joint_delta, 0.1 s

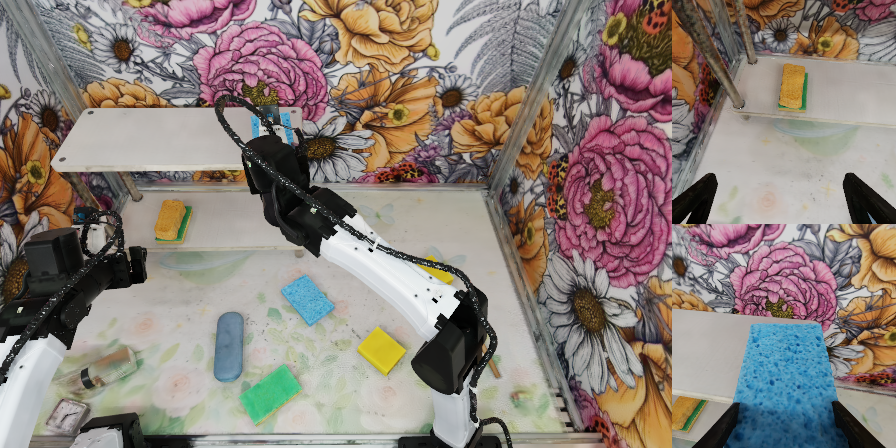R joints 49 108 116 -24 38 10, 426 33 413, 96 18 -21, 18 -98 0, 65. L joints 8 52 52 -33 1 1, 305 341 253, 82 10 -56, 11 -99 0, 93. Camera -139 -68 880, 64 -2 -77, -1 -100 1

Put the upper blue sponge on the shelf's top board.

R475559608432463498488 L505495525444496496501
